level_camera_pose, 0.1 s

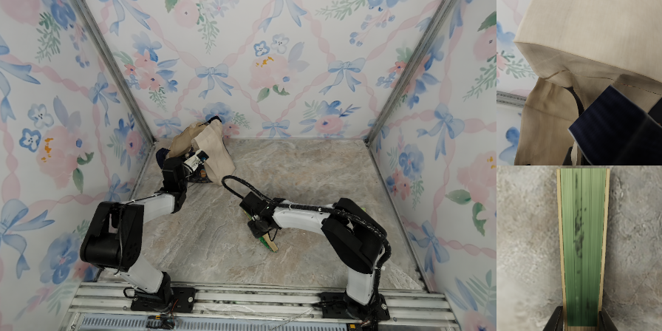R 23 829 346, -13 96 24, 85 -2 53, 26. L -280 673 577, -14 26 96, 48 86 -17, 6. Camera 850, -2 78 62, 100 3 0
R506707337487596524585498553026 L430668394486526596548586483006

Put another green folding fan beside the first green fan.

R511689337486595527587499550009 L430668394486526596548586483000
